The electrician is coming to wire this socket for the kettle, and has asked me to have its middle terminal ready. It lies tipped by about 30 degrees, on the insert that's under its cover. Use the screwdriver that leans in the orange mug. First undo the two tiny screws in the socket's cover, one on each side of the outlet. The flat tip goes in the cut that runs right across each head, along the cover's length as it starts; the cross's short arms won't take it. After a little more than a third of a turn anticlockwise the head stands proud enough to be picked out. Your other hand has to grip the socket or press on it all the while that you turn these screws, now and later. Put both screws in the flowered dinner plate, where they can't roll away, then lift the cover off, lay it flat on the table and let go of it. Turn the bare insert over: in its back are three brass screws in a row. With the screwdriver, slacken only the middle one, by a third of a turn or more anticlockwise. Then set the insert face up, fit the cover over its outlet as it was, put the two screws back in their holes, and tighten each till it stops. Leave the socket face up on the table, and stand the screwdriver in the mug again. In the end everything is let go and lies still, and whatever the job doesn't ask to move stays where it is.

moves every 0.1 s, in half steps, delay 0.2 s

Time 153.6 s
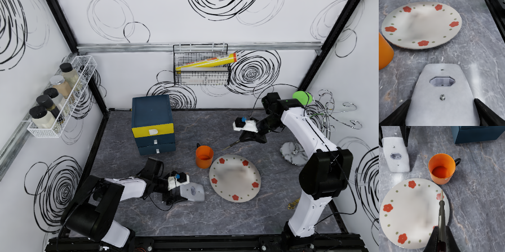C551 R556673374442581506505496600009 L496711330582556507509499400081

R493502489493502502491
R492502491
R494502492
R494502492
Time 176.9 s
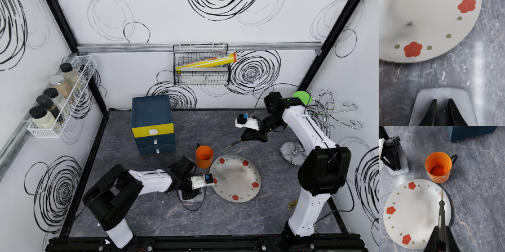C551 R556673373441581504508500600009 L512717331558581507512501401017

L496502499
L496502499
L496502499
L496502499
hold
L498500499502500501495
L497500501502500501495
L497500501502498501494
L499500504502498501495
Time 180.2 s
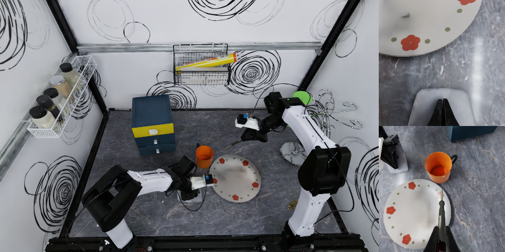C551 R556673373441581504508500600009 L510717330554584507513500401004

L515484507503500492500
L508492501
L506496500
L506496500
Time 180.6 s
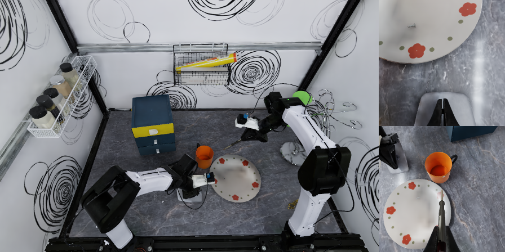C551 R556673373441581504508500600009 L512714332556583508513501401004

L504498499
hold
hold
hold
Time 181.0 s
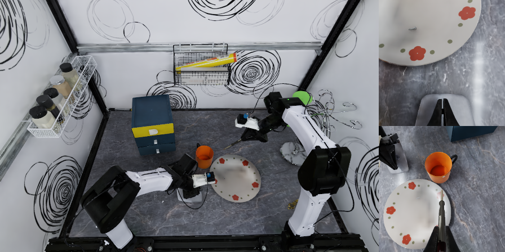C551 R556673373441581504508500600009 L513714332557582509513501401004

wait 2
L504492499501502503500
L511482499501504503500
L528472505508524515500
L538466513515542526500
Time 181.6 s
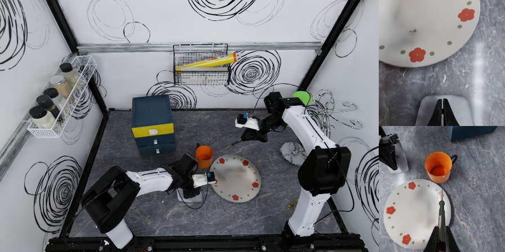C551 R556673373441581504508500600009 L513713332557581508512501401004

L541474516521558537500
L527504507520564549500
L511532497518568559500
L508540496519570563500
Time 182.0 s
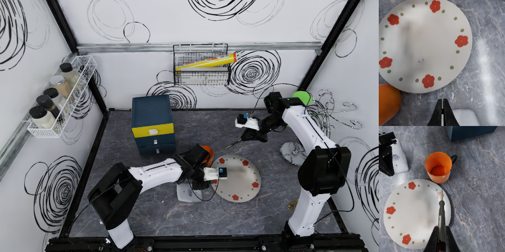C551 R556673373441581504508500600009 L524702336556583506493512401004

L507540498521570562500
L506538500521572562500
L504538501521572562500
L503538505521572562500
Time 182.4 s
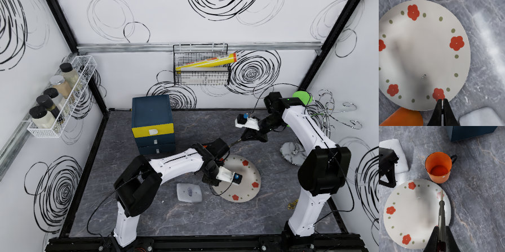C551 R556673373441581504508500600009 L535702338537593502453520414004

L502544507521572562500
L502546507523572565500
L508554509522572566500
L511560512522572566500
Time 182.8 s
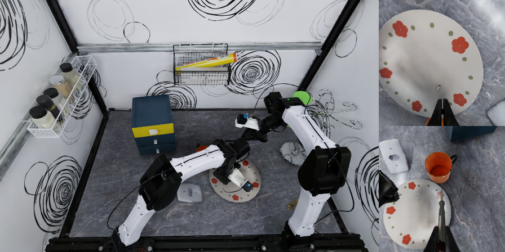C551 R556673373441581504508500600009 L545703341520598507424520438004

L489560507514554558500
L462558500507534549500
L439546494499518540500
L450532498498510531500
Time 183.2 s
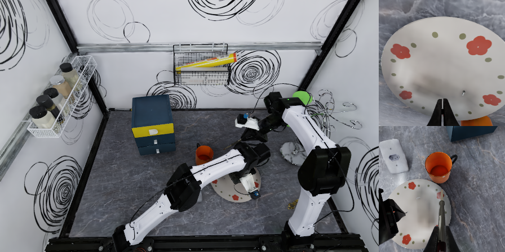C551 R556673373441581504508500600009 L554708342508599514408513463004

L460528501498506525500
L461528502497504522500
L464532501497504520500
L466534501497502520500
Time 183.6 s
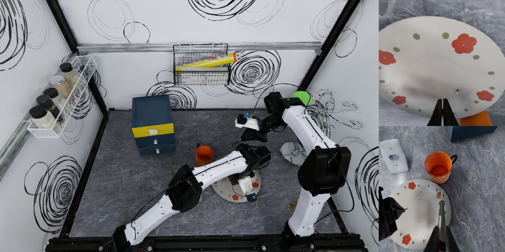C551 R556673373441581504508500600009 L551708342502599515406507467004

L469532498498502518500
L475526498497500514500
L484514499497500508500
L493504502
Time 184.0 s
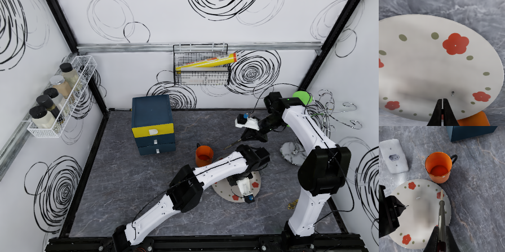C551 R556673373441581504508500600009 L549711341496599514405501469004

hold
hold
hold
hold
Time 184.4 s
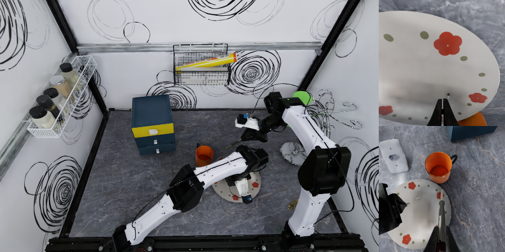C551 R556673373441581504508500600009 L547712341494599514405498469004

hold
L503512499
L502524501
L502530501
L509522505
L515512507504500493500
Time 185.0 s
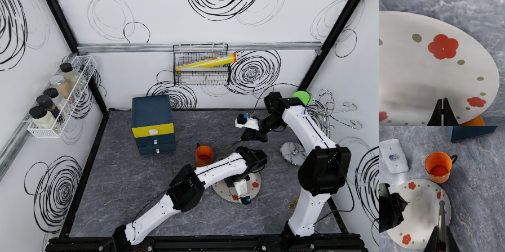C551 R556673373441581504508500600009 L545717340491599512405495469004

L518506510505500491500
L514506509504500493500
L513508506504500495500
L511508506504500495500
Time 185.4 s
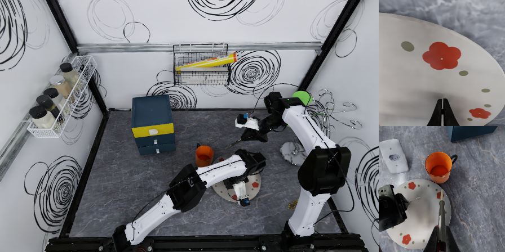C551 R556673373441581504508500600009 L545720341491599512405495469004

L511506506504500495500
L509506505
L511498506502500494500
L511496506502500494500
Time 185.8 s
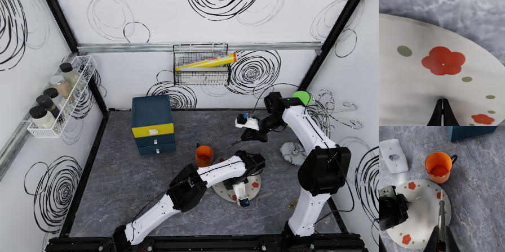C551 R556673373441581504508500600009 L546721341491599512405496469004

L509496505
L509496505
L507496504
L505496504
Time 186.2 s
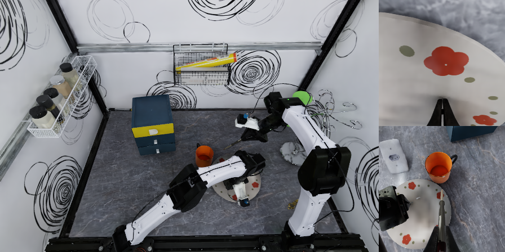C551 R556673373441581504508500600009 L546721341492599513405497469004

L503496503
hold
hold
hold
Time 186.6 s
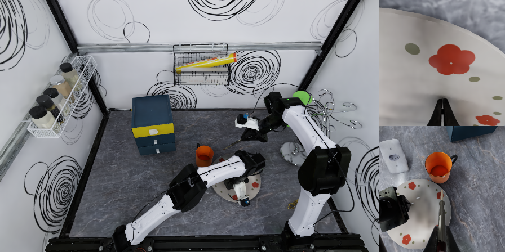C551 R556673373441581504508500600009 L547721342493599513405498469004

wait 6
L500498500502500501514
L500498500502500501513
L501498498500500500508
hold
hold
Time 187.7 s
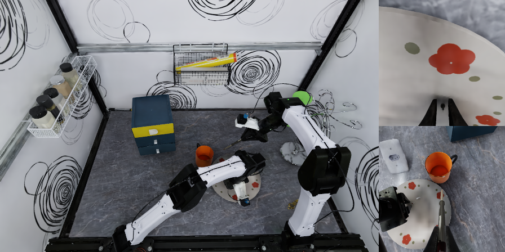C551 R556673373441581504508500600009 L547721342493599513405498469017

hold
L499482497501498498500
L496468499
L467446491495472490500
L439422482490450480500
L423416478487428470517
L435418487488418460517
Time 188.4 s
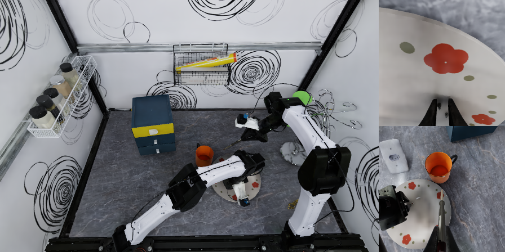C551 R556673373441581504508500600009 L541719339491599510408496462017

L453440489489412456529
L461466483485412457521
L463476479483412456532
L466472482484412454521
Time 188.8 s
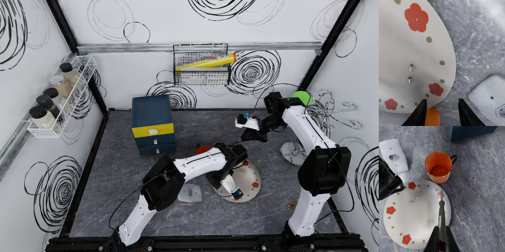C551 R556673373441581504508500600009 L528708337501600506426505432048

L463468483486410455527
L465466486486410453517
L449484481486412455511
L436498478486412455500
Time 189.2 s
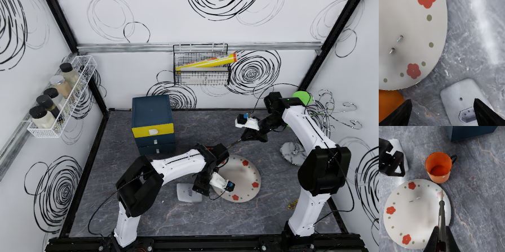C551 R556673373441581504508500600009 L517706333515599502463508408086

L452514486489434463500
L475518498495456471500
L509514511499476477500
L515512511502488482500
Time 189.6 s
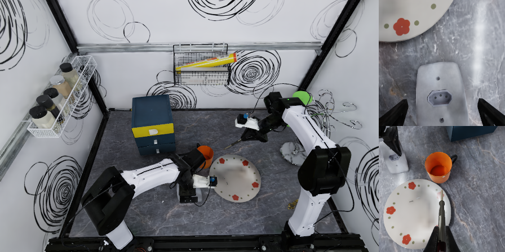C551 R556673373441581504508500600009 L502709328527596504504503400092

L516502510503494484500
L515498507503496486500
L513494504501496490500
L511494504499496489500
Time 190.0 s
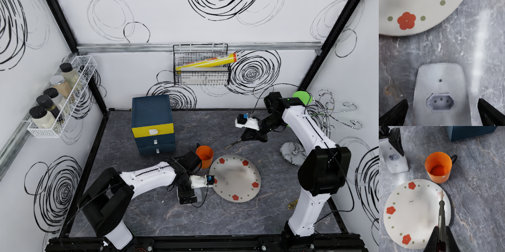C551 R556673373441581504508500600009 L502711329530595506508504400092

L509494503499498491500
L509494503501498492500
L508494501501498492500
L506496500
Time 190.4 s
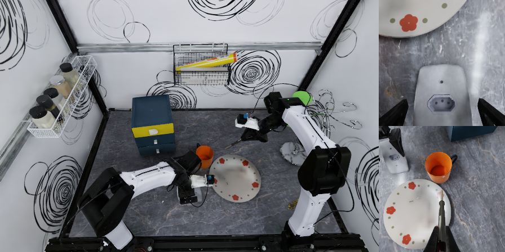C551 R556673373441581504508500600009 L503711329532595506509503400092

L504496499
hold
hold
hold
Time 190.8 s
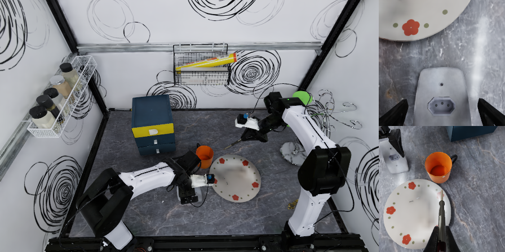C551 R556673373441581504508500600009 L504710329534594506510503401092

hold
L496506501
L491512501503500497500
L489518501
L491518501
L501510504
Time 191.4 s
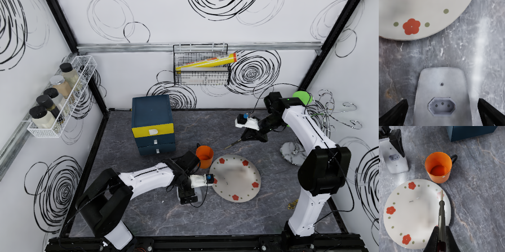C551 R556673373441581504508500600009 L502712329535593507511503401092

L503510505
L499514504
L497514501
L496516501
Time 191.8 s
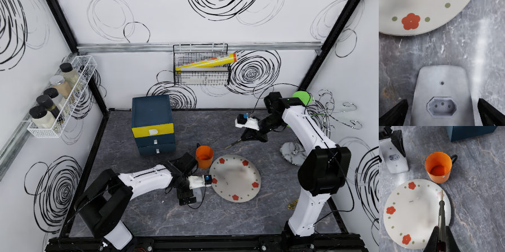C551 R556673373441581504508500600009 L502713330536593508512504401092

L496518501
L496518501
L498514499
L500512500
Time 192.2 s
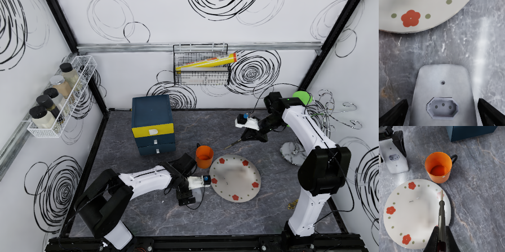C551 R556673373441581504508500600009 L501714330537593509512504401092

L501512498
L499512497
L497512497
L497512497
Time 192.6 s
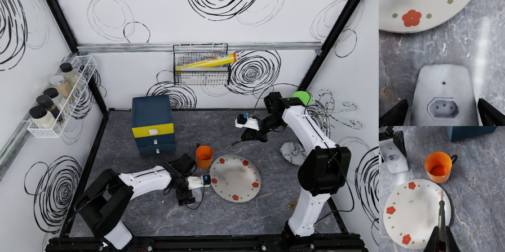C551 R556673373441581504508500600009 L502714330537592509512505401092

L497512497
L499508497
hold
hold
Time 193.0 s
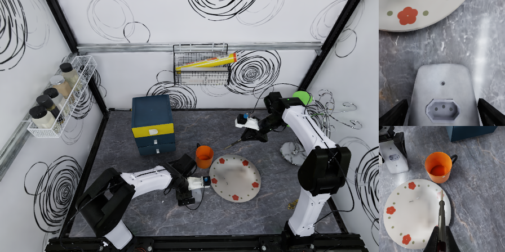C551 R556673373441581504508500600009 L501716330536593508510504401092

hold
L500500500500500500495
L500498500500500500495
L500498500500500500492
L500500500500500500492
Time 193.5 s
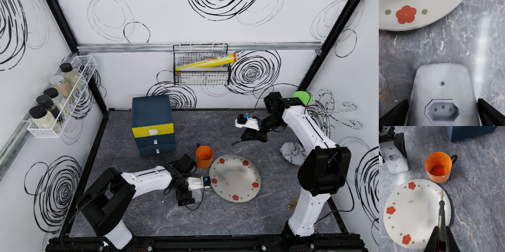C551 R556673373441581504508500600009 L501716330536593508510504401089

L500500500500500500493
L500498500500500500494
L500498500500500500495
L500500500500500500495
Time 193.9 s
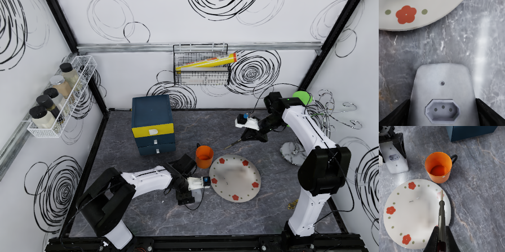C551 R556673373441581504508500600009 L501716330536593508510504401084

L500500500500500500506
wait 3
L502498501499500504500
L504498501499500508500
L506496500499500510500
L505496504499498515500
L505492504500498513500
L503490503501498511500
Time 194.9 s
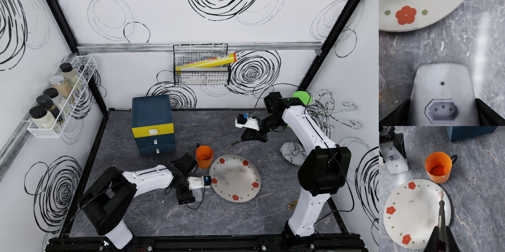C551 R556673373441581504508500600009 L502716330535594507510504401084

L503486503502496507500
L507482504503496505500
L506484506503496505500
L506486508
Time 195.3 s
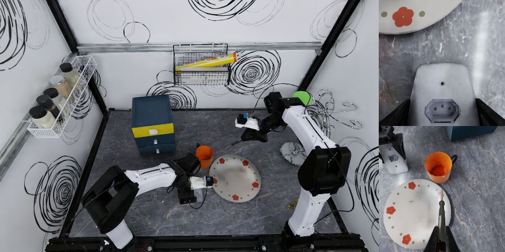C551 R556673373441581504508500600009 L503715329531595506508503400084

L502490507
L503494505
L503494505
L502494507
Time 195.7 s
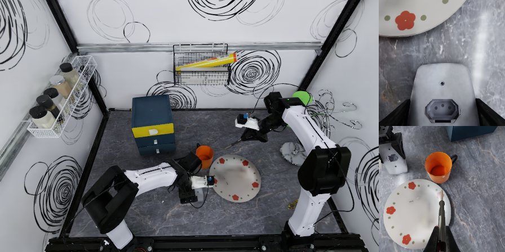C551 R556673373441581504508500600009 L503714330530595506509503400084

L502496507
hold
hold
hold
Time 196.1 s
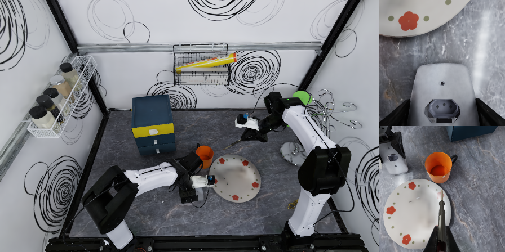C551 R556673373441581504508500600009 L503713331529595508510505401084

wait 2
L501462498
L501426498
L488410511501500492500
L473408518502500482500
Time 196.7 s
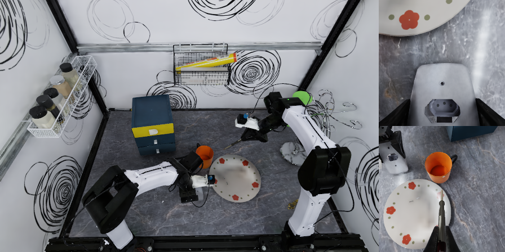C551 R556673373441581504508500600009 L504710331528596507510504401084

L441442531501500465500
L420474545502502450500
L413496551506506437500
L425498553512512428500
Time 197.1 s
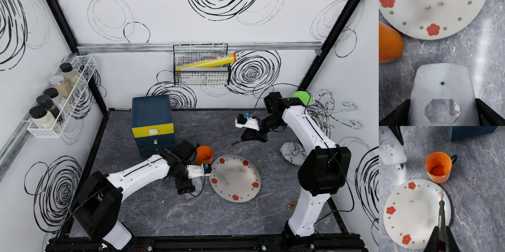C551 R556673373441581504508500600009 L495700338540591511518504402084

L452498549518516428500
L471500547523520432500
L497534522518520451500
L513558504515520467500
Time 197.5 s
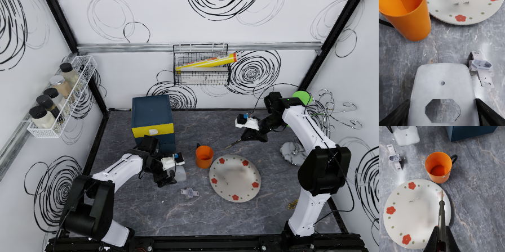C551 R556673373441581504508500600009 L481703347560578515524499403084

L521570494514516477500
L517572499514512484500
L513550504513508485500
L511528506515508488500
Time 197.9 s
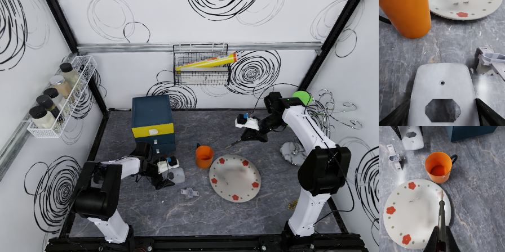C551 R556673373441581504508500600009 L480714348570570512519498402084

L511510506515506488500
L509508499510506489500
L507506492505506491500
L506504487503506491500
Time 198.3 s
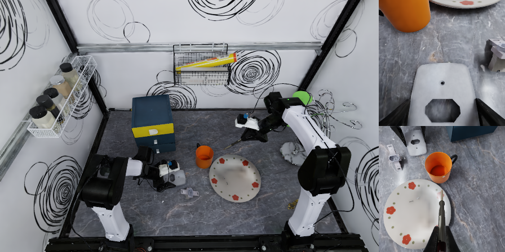C551 R556673373441581504508500600009 L481721350572568515518502402084

L504502487503506492500
L504502487503504492500
L505502485502504494500
L503502484500504494500
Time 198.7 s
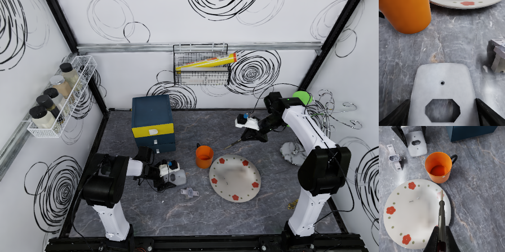C551 R556673373441581504508500600009 L481721350573567515518503402084

L501502485
L499504489
L501502492
L499502496
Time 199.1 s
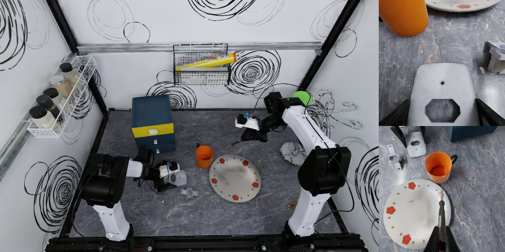C551 R556673373441581504508500600009 L482721349575565514516503401084

hold
hold
hold
L498502499499500502514
L498502499499500502509
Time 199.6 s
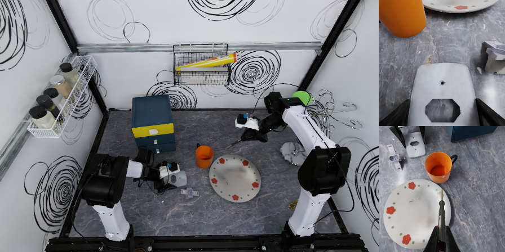C551 R556673373441581504508500600009 L482721348575564514515503401084

L497502501499500502506
hold
hold
hold
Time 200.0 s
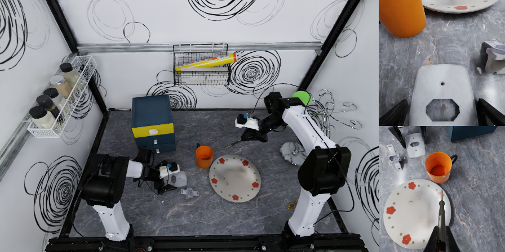C551 R556673373441581504508500600009 L482721348575564514515503401092

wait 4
L499490502
L499478502
L499458502
L501436504
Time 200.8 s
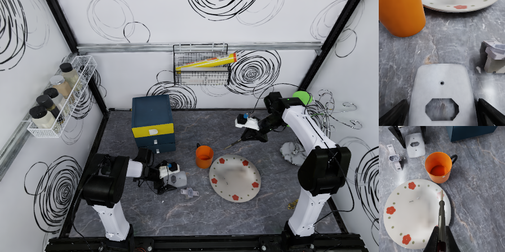C551 R556673373441581504508500600009 L482721348575565512515501401092

L503402509507498498500
L506380513508498496500
L509398499490488492494
L512424483472478489494
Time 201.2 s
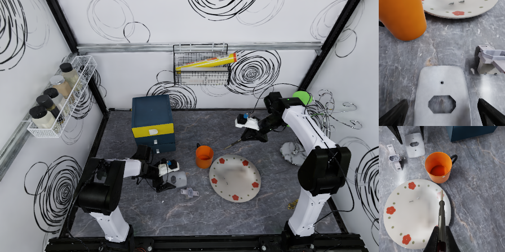C551 R556673373441581504508500600009 L481714348574566513515502401092

L513462467448466485488
L517476461437456481490
L522480461434450478488
L525480458432448475489
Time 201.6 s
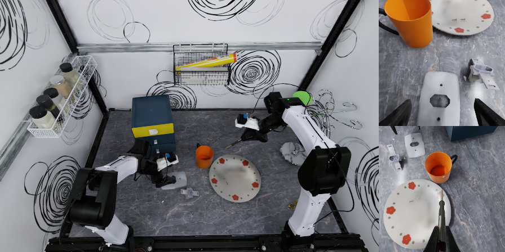C551 R556673373441581504508500600009 L481705346573567512529486405078

L526480460432446475488
L527478465433446473489
L529476465433446473488
L530476468436446472488
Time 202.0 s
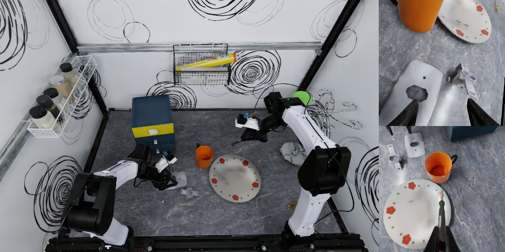C551 R556673373441581504508500600009 L482706339574567509550454427061

L531474470436446472488
L530474472436446472488
L530474474436446472488
L530474474437446473488
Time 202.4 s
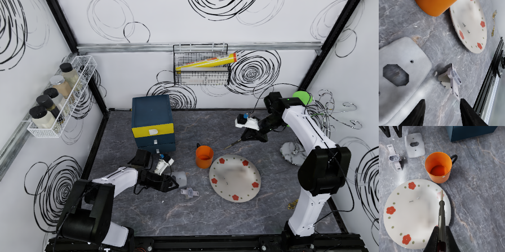C551 R556673373441581504508500600009 L484707333576564507562431463042

L526480479448454474488
L523484487457462477492
L520486498475474481500
L520486504489486484500
